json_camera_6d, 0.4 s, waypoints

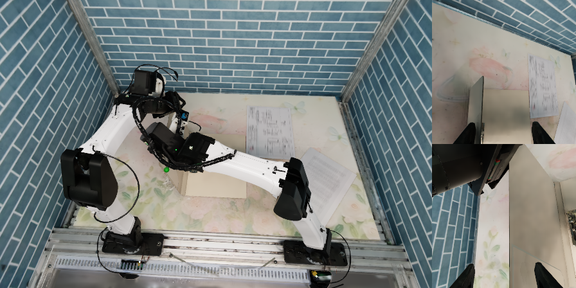R -166 -8 789, -39 -23 89, 84 32 44, 59. L -143 -142 905, 44 -13 89, 85 -27 -46, 56. Camera 906, -1 -57 -82
{"right": {"position": [-0.166, -0.008, 0.789], "rotation": [0.391, -0.918, -0.064, 0.835, 0.325, 0.443], "gripper": 0.059}, "left": {"position": [-0.143, -0.142, 0.905], "rotation": [-0.299, -0.954, 0.008, 0.848, -0.270, -0.457], "gripper": 0.056}}

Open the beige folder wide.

{"right": {"position": [-0.062, 0.009, 0.837], "rotation": [0.211, -0.974, 0.088, 0.936, 0.227, 0.269], "gripper": 0.060}, "left": {"position": [-0.167, -0.140, 0.913], "rotation": [-0.314, -0.949, 0.040, 0.821, -0.292, -0.491], "gripper": 0.056}}
